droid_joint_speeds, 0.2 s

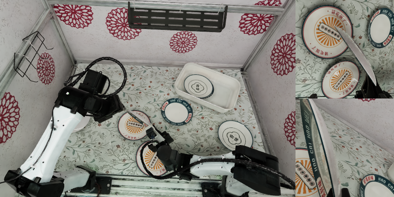R joints 74 91 33 39 49 -8, 224 25 150, 90 40 -18, 44 -82 38, 4. L joints -17 73 84 -77 16 -45, 237 180 266, 32 -38 -87, 31 -82 48, 61. Camera -117 49 900, 56 1 -83, 5 -100 2

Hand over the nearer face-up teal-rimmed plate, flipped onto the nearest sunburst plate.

[-0.01, -0.03, 0.00, -0.01, -0.01, -0.01, 1.00, -0.02, -0.08, -0.11, 0.19, 0.17, -0.50, 0.40]
